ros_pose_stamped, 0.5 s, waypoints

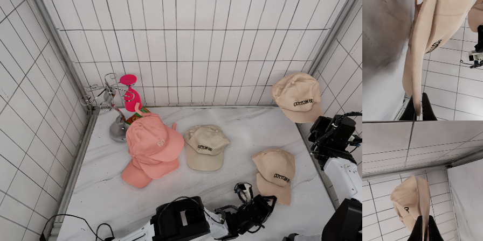R 423 -480 266, 87 -36 -34, -29 18 -94, 7. L 187 -292 82, 52 -84 -15, 19 -5 98, 5. Camera -96 61 903, 64 0 -77, -1 -100 0
right_pose: {position: {x: 0.4233, y: -0.4800, z: 0.2657}, orientation: {x: -0.433, y: 0.693, z: -0.471, w: 0.333}}
right_gripper: {position: 0.0072}
left_pose: {position: {x: 0.1869, y: -0.2916, z: 0.0815}, orientation: {x: 0.713, y: 0.256, z: 0.134, w: 0.639}}
left_gripper: {position: 0.0050}

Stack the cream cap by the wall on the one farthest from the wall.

right_pose: {position: {x: 0.4232, y: -0.4800, z: 0.2655}, orientation: {x: -0.434, y: 0.693, z: -0.470, w: 0.332}}
right_gripper: {position: 0.0000}
left_pose: {position: {x: 0.1849, y: -0.2922, z: 0.0693}, orientation: {x: 0.725, y: 0.261, z: 0.129, w: 0.624}}
left_gripper: {position: 0.0000}
